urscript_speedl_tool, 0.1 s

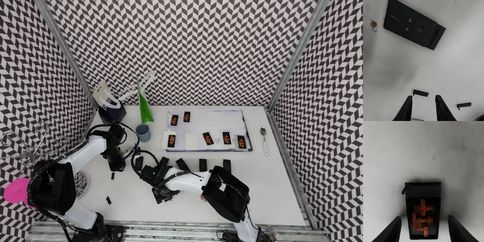R -85 867 282, -4 99 11, 89 -1 46, 59. L -309 813 393, -1 100 0, 44 0 -90, 32. Camera 881, -1 77 64, 100 2 0

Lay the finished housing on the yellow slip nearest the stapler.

speedl(in_tool([0.000, 0.000, 0.000, 0.00, 0.00, 0.00]), a=5) # right
rq_move(106) # right
speedl(in_tool([0.000, 0.000, 0.000, 0.00, 0.00, 0.00]), a=5) # left
rq_move(167) # left
